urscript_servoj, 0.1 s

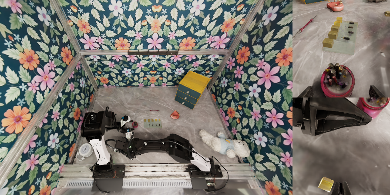R joints 80 134 104 -44 32 62, 178 176 35, 56 13 -82, 23 -97 1, 3. L joints 5 113 43 -5 70 74, 310 180 33, 18 -92 -34, -98 -20 2, 70. Camera -113 62 906, 63 0 -78, 0 -100 -1
servoj([1.3988, 2.3390, 1.8086, -0.7685, 0.5668, 1.0768]) # right
rq_move(246) # right
servoj([0.0954, 1.9669, 0.7451, -0.0914, 1.2257, 1.2863]) # left
rq_move(61) # left

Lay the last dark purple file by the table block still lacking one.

servoj([1.4011, 2.3635, 1.7849, -0.7370, 0.5631, 1.0782]) # right
rq_move(255) # right
servoj([0.0675, 1.9750, 0.7279, 0.0414, 1.2062, 1.1792]) # left
rq_move(60) # left
